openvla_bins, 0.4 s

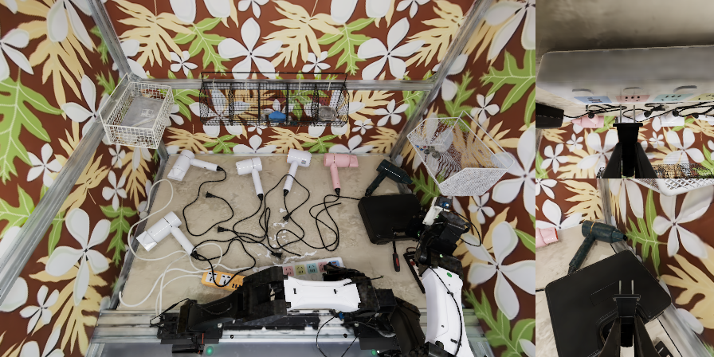R 506 135 785, 40 -29 87, 89 35 -29, 13. L 205 296 790, -10 -15 98, -99 6 -9, 13. Camera 887, 0 -62 -78

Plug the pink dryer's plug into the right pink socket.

128 129 128 128 128 128 0 128 128 129 128 128 128 0
